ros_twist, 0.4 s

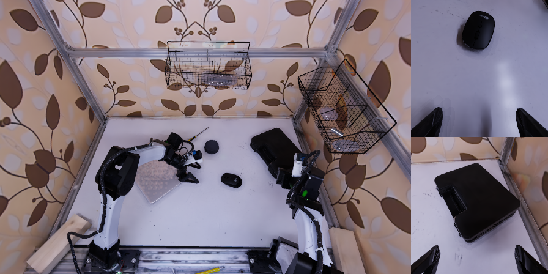R 301 -395 143, 85 -12 -52, -14 -99 0, 85. L 348 -3 38, -20 -76 -62, -97 9 21, 82. Camera -127 -54 893, 63 1 -77, 0 -100 -1

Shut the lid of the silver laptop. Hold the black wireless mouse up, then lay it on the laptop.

right_twist: {linear: {x: 0.000, y: 0.000, z: 0.000}, angular: {x: 0.00, y: 0.00, z: 0.00}}
right_gripper: {position: 0.086}
left_twist: {linear: {x: 0.006, y: -0.118, z: -0.005}, angular: {x: -0.30, y: -0.03, z: -0.33}}
left_gripper: {position: 0.082}
